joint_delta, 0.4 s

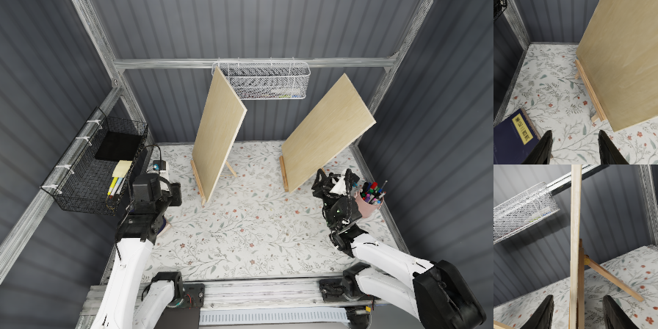R joints 22 59 17 48 27 22, 333 -244 247, 100 -7 6, -4 -90 -43, 47. L joints -1 48 51 -35 -1 -1, 292 307 259, 84 1 -54, 2 -100 0, 40. Camera -130 55 876, 64 -1 -77, -3 -100 -1

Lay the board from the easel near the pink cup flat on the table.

R504498510509505504499 L501500504476509506499
